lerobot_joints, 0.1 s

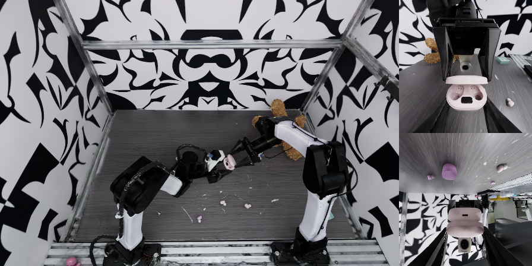R joints 13 114 89 -70 -60 81, 317 -82 159, -26 83 -48, -95 -31 -1, 58. L joints -38 110 41 59 36 6, 308 -52 122, 28 -95 -17, -96 -28 1, 57. Camera -115 73 879, 62 -1 -78, -1 -100 1
{"right_j1.pos": 13.4, "right_j2.pos": 114.2, "right_j3.pos": 88.6, "right_j4.pos": -70.3, "right_j5.pos": -60.3, "right_j6.pos": 81.1, "right_grip.pos": 62, "left_j1.pos": -37.8, "left_j2.pos": 109.9, "left_j3.pos": 40.7, "left_j4.pos": 59.0, "left_j5.pos": 35.6, "left_j6.pos": 6.3, "left_grip.pos": 60}

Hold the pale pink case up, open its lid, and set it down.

{"right_j1.pos": 11.6, "right_j2.pos": 119.8, "right_j3.pos": 88.0, "right_j4.pos": -76.4, "right_j5.pos": -71.8, "right_j6.pos": 70.5, "right_grip.pos": 57, "left_j1.pos": -37.2, "left_j2.pos": 112.9, "left_j3.pos": 39.3, "left_j4.pos": 66.7, "left_j5.pos": 37.5, "left_j6.pos": 3.9, "left_grip.pos": 54}
